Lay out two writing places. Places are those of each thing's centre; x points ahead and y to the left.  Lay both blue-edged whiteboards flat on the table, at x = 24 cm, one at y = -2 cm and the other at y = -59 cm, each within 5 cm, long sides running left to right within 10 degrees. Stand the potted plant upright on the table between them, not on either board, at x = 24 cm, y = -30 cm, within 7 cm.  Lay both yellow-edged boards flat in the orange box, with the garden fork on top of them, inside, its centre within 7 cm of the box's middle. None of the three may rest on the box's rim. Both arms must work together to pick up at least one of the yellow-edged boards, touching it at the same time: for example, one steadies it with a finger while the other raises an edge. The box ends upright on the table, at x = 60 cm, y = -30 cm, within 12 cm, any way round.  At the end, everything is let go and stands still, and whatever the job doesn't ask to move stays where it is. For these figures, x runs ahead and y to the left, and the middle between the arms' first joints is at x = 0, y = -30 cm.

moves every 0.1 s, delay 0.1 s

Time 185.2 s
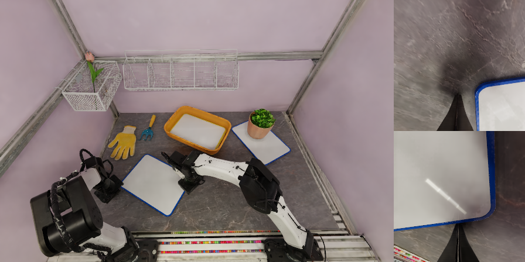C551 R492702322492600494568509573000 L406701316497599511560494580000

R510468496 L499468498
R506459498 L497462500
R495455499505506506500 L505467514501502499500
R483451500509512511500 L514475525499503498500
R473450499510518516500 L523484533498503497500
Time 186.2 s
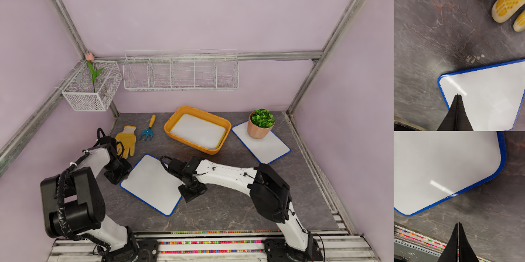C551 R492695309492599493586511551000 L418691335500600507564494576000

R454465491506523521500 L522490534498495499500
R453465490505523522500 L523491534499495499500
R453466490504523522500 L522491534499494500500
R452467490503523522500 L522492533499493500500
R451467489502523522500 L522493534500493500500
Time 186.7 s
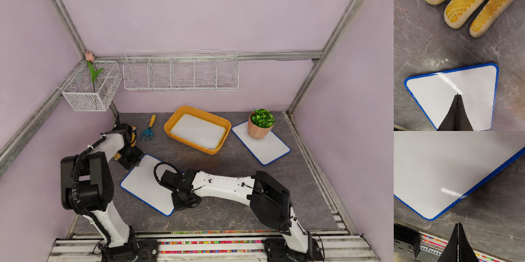C551 R483697300482598495594518527000 L428690350502600507562494578000

R449468489501524522500 L522494533500492500500
R459468496502518519500 L513494521500493500500
R461471497501517518500 L511495519500493501500
R463475498500516517500 L511496517500494501500
R463477497500516517500 L511496521500494501500
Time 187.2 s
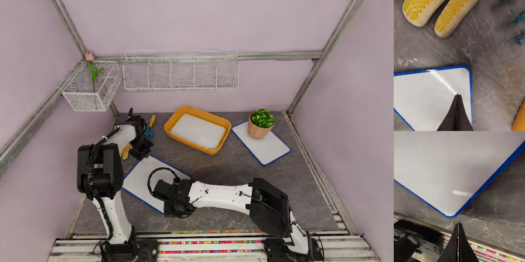C551 R474695294472596496596528506000 L435691361502600508556493582000

R468478498501511515500 L508495514500496501500
R470480499501510514500 L507495510500496500500
R472482501501509513500 L505495508500496501500
R473483501502509512500 L505495510500496501500
R474483501502508512500 L504496510500497501500
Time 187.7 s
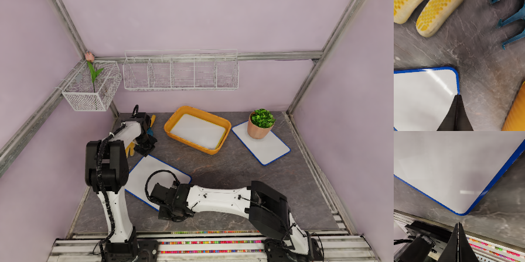C551 R469696291466594496594534493000 L438692367501600509552492585000

R475482501502507512500 L505495508500497501500
R475481501502506512500 L504495507
R476481502503506511500 L504495507
R476481501503506511500 L503495508500498501500
R477480502503505511500 L502495505
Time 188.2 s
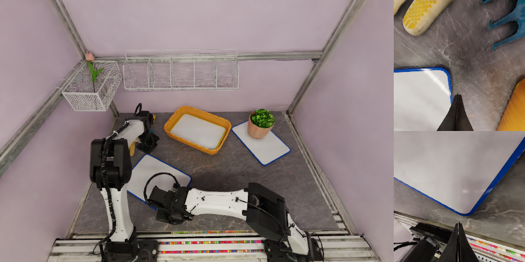C551 R467697289464593496593535486000 L441693370502600510550491586000

R478479504504503511500 L500494503
R479478506504502511500 L499494501
R480478507505502510500 L499494501
R481478506505501510500 L499494500
R481478506505501510500 L499494500
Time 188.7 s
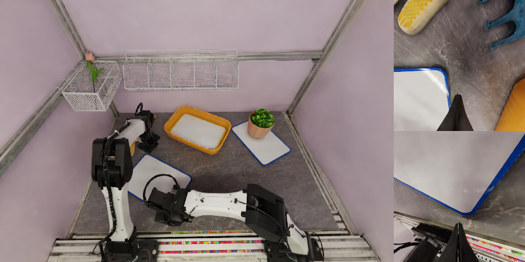C551 R465697288463593496592536483000 L441693371501600509549491586000

R483479506505501509500 L499495500
R486481505504501508500 L499496500
R489482505503501506500
R493484504502501505500
R495485503502500504500
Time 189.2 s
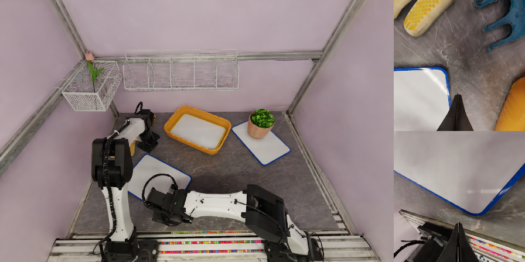C551 R462695289458591499589542484000 L441692371500600509549492587000

R497488502
R499492501
R500497500
hold
hold
